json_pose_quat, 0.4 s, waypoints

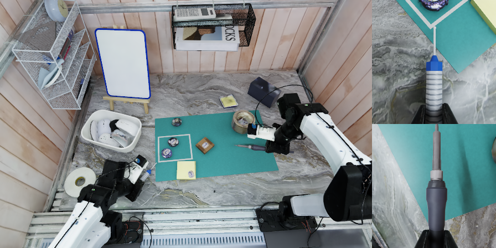R 229 -272 122, 7 19 -98, 93 -38 0, 15. L 165 218 43, 43 -34 -84, -62 -78 0, 16. Camera -141 43 871, 56 -2 -83, -7 -100 -2
{"right": {"position": [0.229, -0.272, 0.122], "rotation": [0.059, -0.826, -0.555, -0.084], "gripper": 0.015}, "left": {"position": [0.165, 0.218, 0.043], "rotation": [0.095, 0.904, -0.316, 0.270], "gripper": 0.016}}

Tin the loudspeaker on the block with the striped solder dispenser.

{"right": {"position": [0.234, -0.264, 0.120], "rotation": [0.057, -0.826, -0.554, -0.086], "gripper": 0.000}, "left": {"position": [0.191, 0.165, 0.100], "rotation": [0.094, 0.899, -0.348, 0.250], "gripper": 0.000}}
